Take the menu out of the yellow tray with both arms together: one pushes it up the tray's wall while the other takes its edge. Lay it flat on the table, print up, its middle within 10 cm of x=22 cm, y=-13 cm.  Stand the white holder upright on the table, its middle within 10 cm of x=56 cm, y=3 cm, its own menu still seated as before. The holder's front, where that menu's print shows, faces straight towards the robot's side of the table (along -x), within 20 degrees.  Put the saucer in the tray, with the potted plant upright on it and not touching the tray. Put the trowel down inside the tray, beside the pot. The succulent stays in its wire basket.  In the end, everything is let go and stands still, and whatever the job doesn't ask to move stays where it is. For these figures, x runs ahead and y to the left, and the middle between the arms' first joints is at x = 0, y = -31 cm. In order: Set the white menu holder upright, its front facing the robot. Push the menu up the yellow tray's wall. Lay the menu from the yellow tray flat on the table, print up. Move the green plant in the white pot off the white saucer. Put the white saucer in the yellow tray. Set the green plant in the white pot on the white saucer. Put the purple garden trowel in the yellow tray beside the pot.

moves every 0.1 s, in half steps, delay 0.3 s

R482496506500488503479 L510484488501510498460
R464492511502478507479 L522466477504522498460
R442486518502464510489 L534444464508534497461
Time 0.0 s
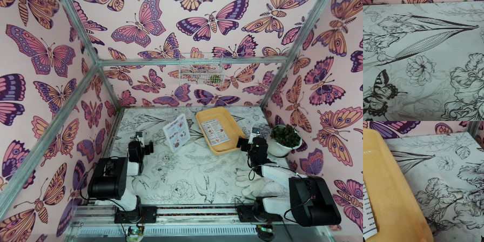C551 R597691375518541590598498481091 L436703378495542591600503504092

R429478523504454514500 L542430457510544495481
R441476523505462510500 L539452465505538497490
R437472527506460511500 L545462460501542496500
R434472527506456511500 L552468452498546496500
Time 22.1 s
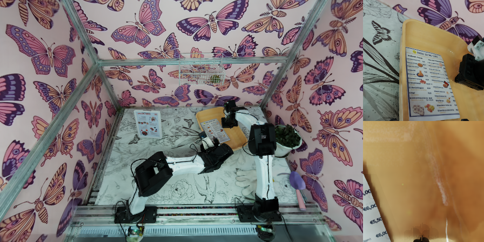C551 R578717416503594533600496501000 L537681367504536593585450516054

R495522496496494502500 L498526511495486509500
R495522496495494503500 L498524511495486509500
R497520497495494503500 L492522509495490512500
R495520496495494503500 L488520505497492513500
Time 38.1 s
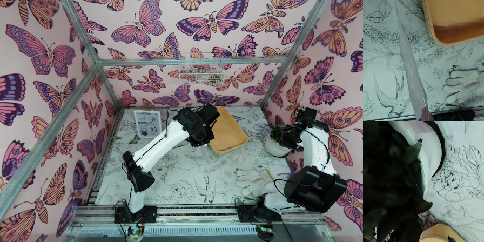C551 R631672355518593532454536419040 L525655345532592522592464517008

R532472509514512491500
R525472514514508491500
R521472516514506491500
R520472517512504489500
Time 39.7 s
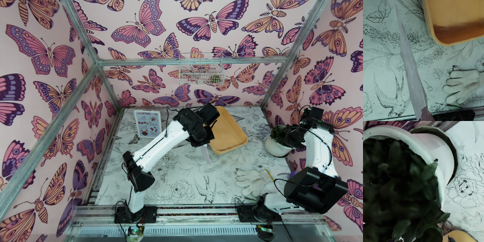C551 R637669356525590535448543426040 L525655345532592522592464517008

R497526500 L480520496501500498493
R496548499 L457540492503500497493
R496552499 L455530490502500494493
R497558500 L459506496510500485493
R502554507 L466500500514502478493
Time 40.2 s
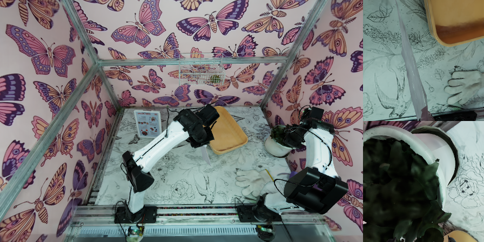C551 R637670356525590536448544427040 L521662344528594519593468519008

R502562507 L455518490509504481493
R503558508 L454526492507504482493
R507550514 L457528495509506481493
R508546515 L458530493509508481493
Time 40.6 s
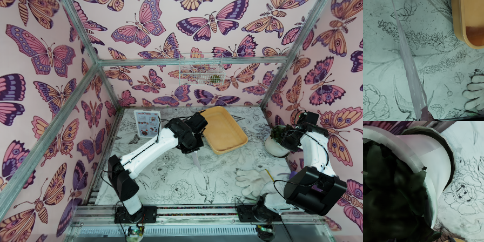C551 R637678355524590535448543426040 L510669342529593521592466521008

R508550515 L457528492509508481493
R506558511495500503500 L458526493510508479493
R505560510495500503500 L460526491509508481493
R505556507495498503500 L461530490509508481493
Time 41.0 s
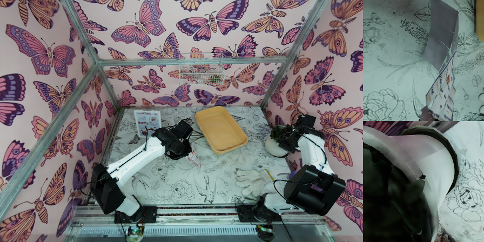C551 R638681358526589538448546428040 L499678340532592522591463521008

R505552507495498503500 L461530490509510481493
R503550505493498505500 L461532490507510482493
R500544503493498505500 L460532491509510484493
R497540497492498503500 L460532491509510484493
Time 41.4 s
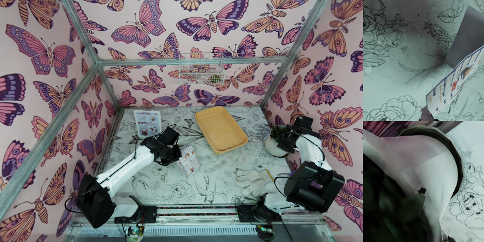C551 R639685359526589538448546428040 L489687338536590524589459522008

R494536495492498503500 L460532491509512484493
R492536493490498505500 L460532491510512482493
R494536492490498505500 L460534491510512482493
R494536492490498505500 L461534490510514482493
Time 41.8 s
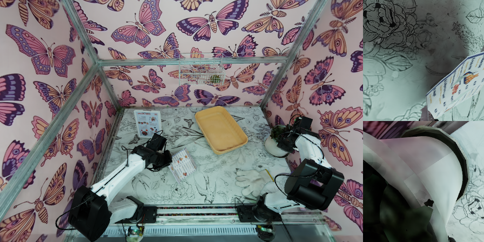C551 R640686361527588538448547428040 L478696336539589524587456523008

R492532493492498503500 L461532490512514484493
R495518496 L460530491512516484493
R497506500 L467522492512516484493
L461518493513516485493
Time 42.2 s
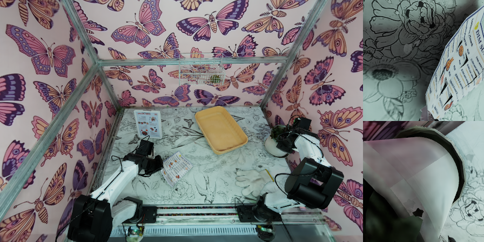C551 R640690360525590536447543427040 L467705334542587525584452525008

L458522490512516484493
L471518491509516487493
L471518488509518487493
L468516488510518485493
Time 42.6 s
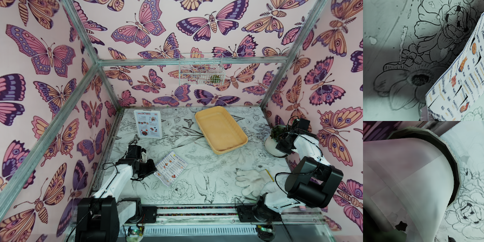C551 R639691360525590535448543426040 L456711332545585527582448524008

R501500498500500500460 L477510490507514485493
R501500498500500500460 L499502489506514487493
R500500500500500500483 L521490494508516488493
R500498500500500500489 L522488493505512488493
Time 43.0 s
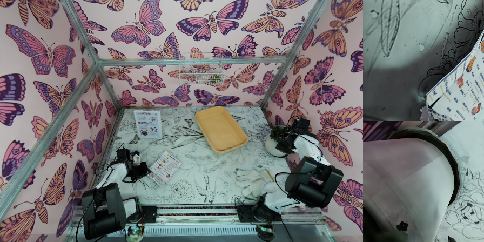C551 R640691360525590535448543426017 L447716331548583528581446524008

R501498498500500500489 L521490494502508489493
R501498498500500500489 L519490493501506490493
R500476500 L518492494501504490493
R498458499 L511494496501502493493
